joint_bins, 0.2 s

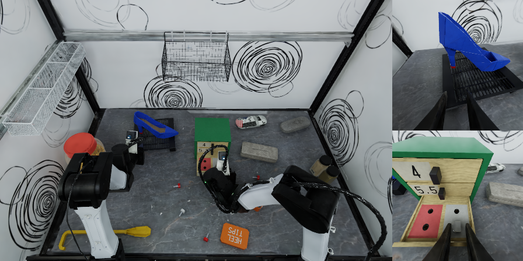R joints 50 111 47 23 45 30, 359 -49 61, 89 -3 -45, -2 -100 2, 26. L joints 3 112 36 54 5 7, 462 308 68, 93 -6 -36, -9 -99 -7, 35. Camera -117 58 861, 64 -1 -76, 0 -100 1

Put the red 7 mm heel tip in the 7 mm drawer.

125 98 130 60 121 151 94 118 84 133 48 126 157 98
